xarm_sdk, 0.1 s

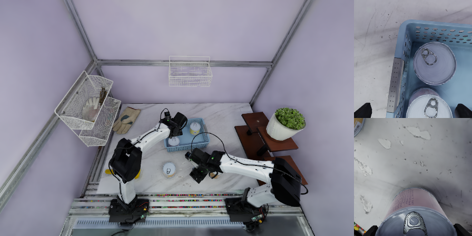R 164 -64 62, 17 17 -97, 74 -67 1, 74. L 387 105 134, 52 15 -84, 23 -97 -3, 87. Camera -122 68 892, 63 -2 -77, -1 -100 1
right.set_servo_cartesian([163.9, -64.4, 62.2, 179.3, -13.7, 48.2])
right.set_gripper_position(719)
left.set_servo_cartesian([387.0, 104.9, 134.2, -177.8, -32.8, 12.1])
left.set_gripper_position(843)

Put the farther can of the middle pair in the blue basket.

right.set_servo_cartesian([179.1, -62.2, 115.7, 179.7, -14.6, 43.4])
right.set_gripper_position(583)
left.set_servo_cartesian([361.6, 97.0, 135.6, -178.9, -31.3, 1.7])
left.set_gripper_position(848)
